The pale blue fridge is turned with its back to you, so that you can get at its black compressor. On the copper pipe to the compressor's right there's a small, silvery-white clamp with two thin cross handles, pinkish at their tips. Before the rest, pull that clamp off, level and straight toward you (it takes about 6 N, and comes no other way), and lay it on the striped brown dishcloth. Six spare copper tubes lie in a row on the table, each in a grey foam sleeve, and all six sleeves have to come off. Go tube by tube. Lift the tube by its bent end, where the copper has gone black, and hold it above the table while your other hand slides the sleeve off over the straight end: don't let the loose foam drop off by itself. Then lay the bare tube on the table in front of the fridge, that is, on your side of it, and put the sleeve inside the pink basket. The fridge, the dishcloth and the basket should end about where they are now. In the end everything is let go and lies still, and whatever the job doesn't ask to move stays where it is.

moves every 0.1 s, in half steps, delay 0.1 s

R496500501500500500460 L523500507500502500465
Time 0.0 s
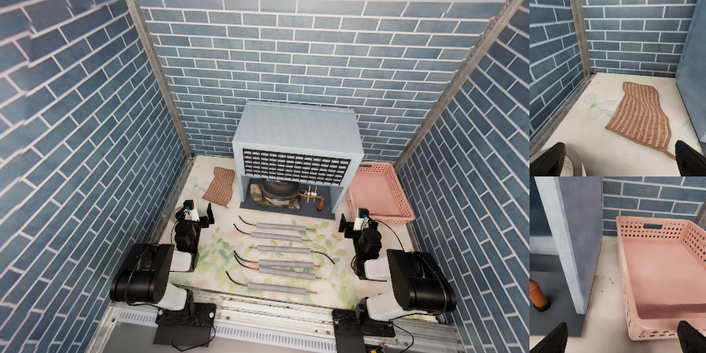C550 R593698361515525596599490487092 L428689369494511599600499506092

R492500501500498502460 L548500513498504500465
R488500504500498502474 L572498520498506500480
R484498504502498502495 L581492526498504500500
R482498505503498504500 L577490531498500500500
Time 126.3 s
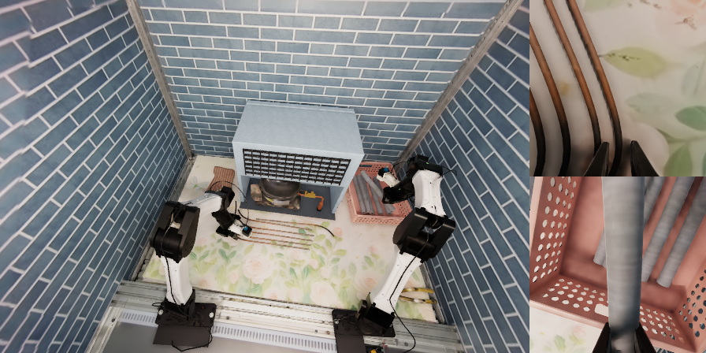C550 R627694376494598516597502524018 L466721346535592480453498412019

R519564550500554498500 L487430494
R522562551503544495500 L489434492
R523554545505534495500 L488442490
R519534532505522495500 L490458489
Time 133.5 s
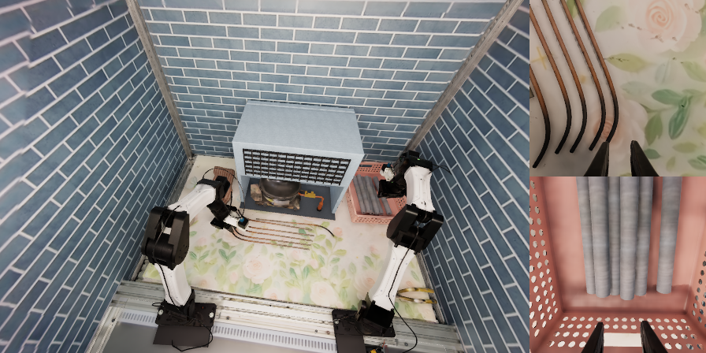C550 R629695383499599516600501496031 L464706346534592480452499412019

done
